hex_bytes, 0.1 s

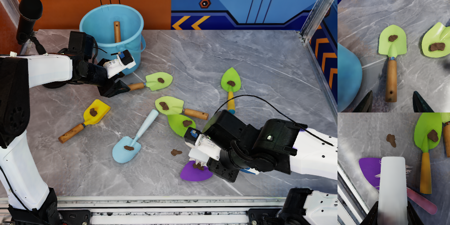R 122 627 261, -23 93 29, 45 -16 88, 32. L -148 648 540, 58 73 37, 40 14 -91, 55. Camera 720, 0 84 55, 100 0 0

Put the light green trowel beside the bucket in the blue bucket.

800800800800800800FFF7FE806800800800800665
